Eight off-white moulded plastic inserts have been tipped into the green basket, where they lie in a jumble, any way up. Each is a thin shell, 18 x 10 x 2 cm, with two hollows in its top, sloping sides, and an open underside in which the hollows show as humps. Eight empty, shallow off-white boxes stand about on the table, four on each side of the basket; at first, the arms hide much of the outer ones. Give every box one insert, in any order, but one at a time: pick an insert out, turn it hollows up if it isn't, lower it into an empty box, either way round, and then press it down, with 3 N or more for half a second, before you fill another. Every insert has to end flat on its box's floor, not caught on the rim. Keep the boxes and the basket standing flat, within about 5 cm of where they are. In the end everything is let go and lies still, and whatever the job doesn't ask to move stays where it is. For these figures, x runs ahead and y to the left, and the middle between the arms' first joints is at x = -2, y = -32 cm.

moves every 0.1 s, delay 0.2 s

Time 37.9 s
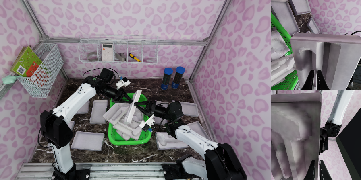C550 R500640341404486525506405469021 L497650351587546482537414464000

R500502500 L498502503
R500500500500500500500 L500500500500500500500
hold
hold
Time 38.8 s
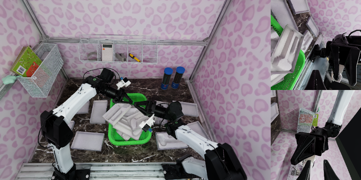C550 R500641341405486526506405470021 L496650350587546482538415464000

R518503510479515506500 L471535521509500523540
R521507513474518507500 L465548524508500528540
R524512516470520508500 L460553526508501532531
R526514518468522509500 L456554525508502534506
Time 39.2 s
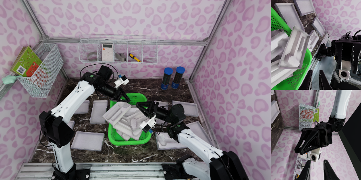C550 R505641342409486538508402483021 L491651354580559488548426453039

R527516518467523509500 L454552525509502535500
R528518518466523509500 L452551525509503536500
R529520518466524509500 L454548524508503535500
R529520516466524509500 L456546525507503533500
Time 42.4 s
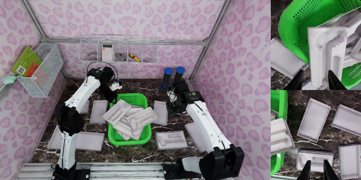C550 R555669350496594533598498518021 L465678370524597501576482438044

R500495498
R500496499
R500497499
hold
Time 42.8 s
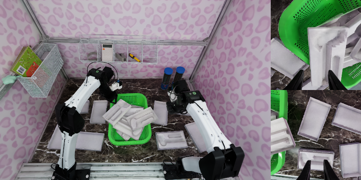C550 R555668350495595532599499516021 L465678370524597501576482438044

hold
hold
hold
hold
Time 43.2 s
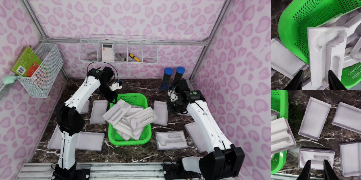C550 R555668349495595532599500516021 L466678370524597501576482438044

L503510500499499499500
L506518500497498497500
L506519500497498497500
L506517500498498497500
L506515502499498497500
L505513501
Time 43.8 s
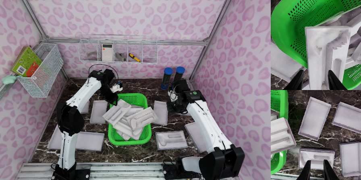C550 R555668349495595532599500516021 L467683370526597498576478439044

L505510501
L504510501500499498500
L503510500
L503507500
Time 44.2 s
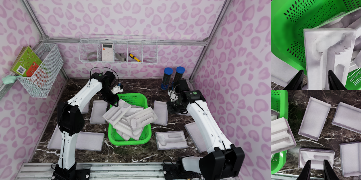C550 R555668349495595532599500516021 L468688370527596496576476440044

L503507500
L502507499500500499500
L502507499
L502504500
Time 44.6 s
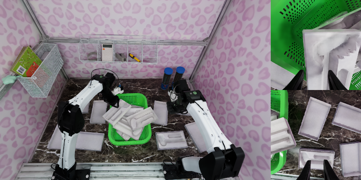C550 R555668349495595532599500516021 L468690370528596496576475440044

L501502499
hold
hold
L501499498
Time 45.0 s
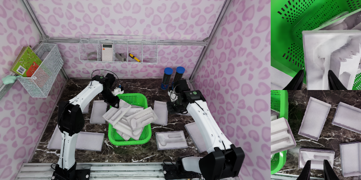C550 R555668349495595532599500516021 L468691370528596496576475440044

L501499498
hold
hold
L500498500
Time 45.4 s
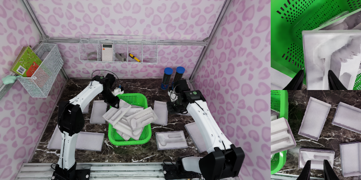C550 R555668349495595532599500516021 L468692370528596496576475440044

L500498500
hold
hold
hold
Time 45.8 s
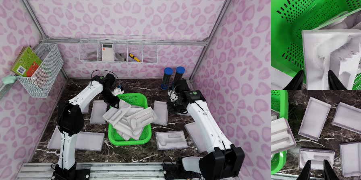C550 R555668349495595532599500516021 L468691370529596496576475440044

hold
L500501500499500500460
L500500500499500500460
L500500500499500500471
L500501500499500500472
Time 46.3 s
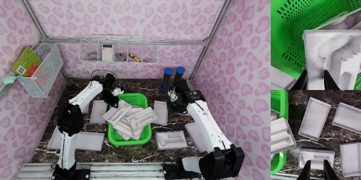C550 R555668349495595532599500516021 L468691370529596496576475440029

L500501500499500500472
hold
hold
hold
L500502500
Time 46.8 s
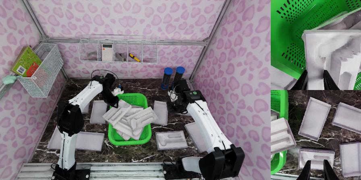C550 R555668349495595532599500516021 L468691369529596496576475440028

L500503500
L500503500
L500503500
L500503500
L500503500
L500503500
L500503500
L500503500
L500503500
L500502501
hold
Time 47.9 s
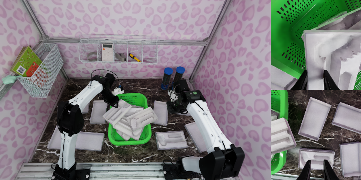C550 R555668349495595532599500516021 L468691369529596496576474440028

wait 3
L500494500501499500490
L499488499501498500490
L496476499502495500490
L494464498503492500490
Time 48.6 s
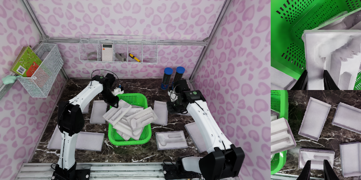C550 R555668349495595532599500516021 L468691370529596496576474440028

L484452498505487501490
L474441498507484501490
L452442503508478504490
L434447510508473507490
